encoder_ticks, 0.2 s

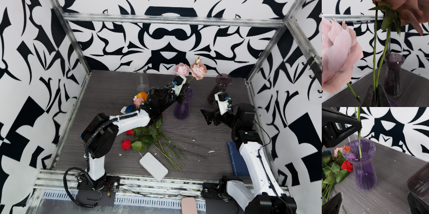R joints -1 60 44 -11 -33 -15, 335 -215 239, 76 53 -38, 57 -82 0, 91. L joints -43 110 75 38 0 4, 426 -99 281, 72 -69 4, -69 -72 -6, 4. Camera -121 -2 928, 54 3 -84, 6 -100 1
2038,2730,2547,1926,1672,1882,91,1564,3303,2902,2486,2048,2088,4

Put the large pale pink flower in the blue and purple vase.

2038,2730,2547,1926,1672,1882,91,1564,3314,2877,2575,2047,2076,0
